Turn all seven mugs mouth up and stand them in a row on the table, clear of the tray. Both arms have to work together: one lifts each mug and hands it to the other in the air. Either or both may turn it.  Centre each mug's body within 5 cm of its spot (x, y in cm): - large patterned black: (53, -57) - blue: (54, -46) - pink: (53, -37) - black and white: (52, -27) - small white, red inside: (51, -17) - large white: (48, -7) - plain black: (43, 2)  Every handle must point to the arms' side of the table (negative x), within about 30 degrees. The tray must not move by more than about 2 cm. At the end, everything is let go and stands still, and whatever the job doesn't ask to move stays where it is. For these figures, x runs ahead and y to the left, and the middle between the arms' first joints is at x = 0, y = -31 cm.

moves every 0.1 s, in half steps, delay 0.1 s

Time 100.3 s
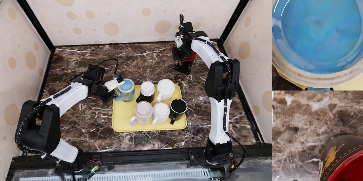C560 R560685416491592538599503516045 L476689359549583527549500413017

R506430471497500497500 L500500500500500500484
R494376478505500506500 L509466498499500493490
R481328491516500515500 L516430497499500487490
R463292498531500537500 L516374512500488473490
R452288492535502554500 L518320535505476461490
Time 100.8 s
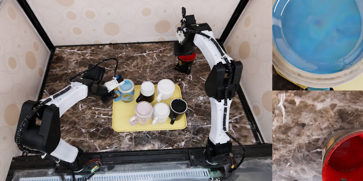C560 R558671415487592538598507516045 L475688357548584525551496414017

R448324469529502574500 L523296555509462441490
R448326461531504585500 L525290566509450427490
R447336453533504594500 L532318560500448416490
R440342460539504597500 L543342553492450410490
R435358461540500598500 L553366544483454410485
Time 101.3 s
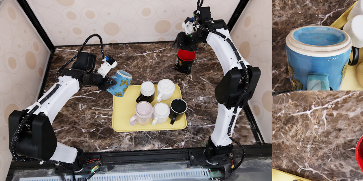C560 R551653408454577545588547511045 L476666366559571537570476433016

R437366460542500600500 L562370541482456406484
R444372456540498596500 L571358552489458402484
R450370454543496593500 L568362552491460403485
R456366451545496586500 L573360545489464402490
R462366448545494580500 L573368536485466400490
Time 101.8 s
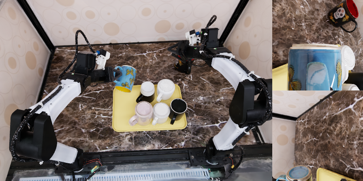C560 R543651398425542551551586505045 L483660372571552547568432472016

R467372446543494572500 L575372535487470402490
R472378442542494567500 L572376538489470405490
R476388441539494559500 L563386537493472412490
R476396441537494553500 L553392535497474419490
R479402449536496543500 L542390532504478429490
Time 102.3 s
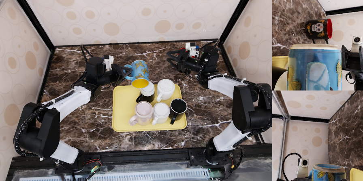C560 R539650390416510554515599506045 L496659375578532554534406507016

R482420457529496535500 L535388527510482440490
R489438467526498525500 L526386523520486450490
R493452474520500519500 L520388519525490459490
R495452480521502514500 L512392516530494468490
R495450483522504510500 L508394515531496475490
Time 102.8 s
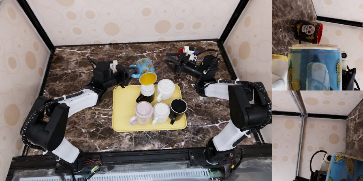C560 R537647385415494552498600508045 L502660377577524559512403523016

R498450486522504507500 L505396512534496478490
R498454486521504505500 L504396510535498479490
R499456487520504504500 L505396509536498481490
R499458487520504504500 L505398509535500482490
R499460490520504504500 L504402507533500483490
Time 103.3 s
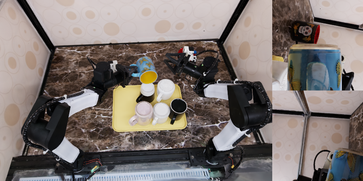C560 R536646384414491551496599510045 L502659378577521560508403523016

R500462492517504504500 L504408507532500485490
R502466493513504502500 L504416504529500487490
R503474494508502500500 L504424504527500489490
R503486497 L503434503522500491490
L501448504517500492490
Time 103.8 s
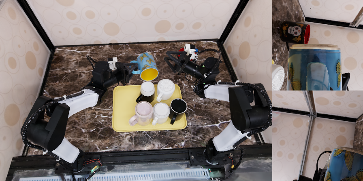C560 R536640383416486552495598518045 L503652379578513562504401515016

R500508503 L500470503510500496490
R500508503 L499492501
R500508503 L499510501
R500508503 L499514501
R500508503 L499514501
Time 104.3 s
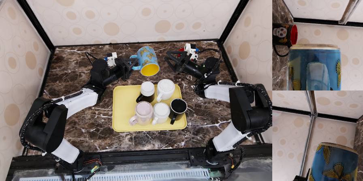C560 R536640383416486552495598519045 L503645379578505562501400508016

R500506503 L499514501
R500506503 L500514500
R500506503 L500512500
R500504503 L500512500
L500512500
